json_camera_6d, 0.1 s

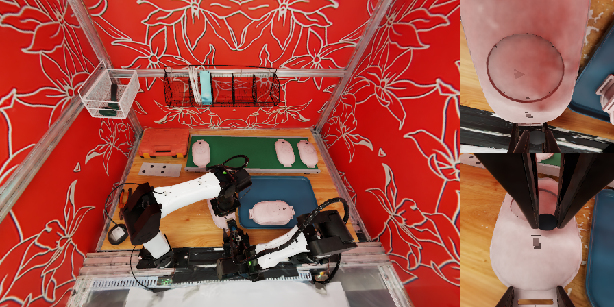R -4 315 772, -35 -37 86, 92 -29 25, 37. L -16 243 762, 3 67 74, 93 -30 23, 16. Camera 856, 2 -63 -78
{"right": {"position": [-0.004, 0.315, 0.772], "rotation": [-0.157, -0.884, -0.441, 0.924, -0.290, 0.251], "gripper": 0.037}, "left": {"position": [-0.016, 0.243, 0.762], "rotation": [-0.373, -0.682, 0.629, 0.927, -0.297, 0.229], "gripper": 0.016}}

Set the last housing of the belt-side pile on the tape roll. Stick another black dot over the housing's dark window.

{"right": {"position": [-0.004, 0.315, 0.772], "rotation": [-0.158, -0.884, -0.440, 0.924, -0.290, 0.250], "gripper": 0.024}, "left": {"position": [-0.020, 0.254, 0.772], "rotation": [-0.375, -0.677, 0.633, 0.927, -0.277, 0.253], "gripper": 0.011}}
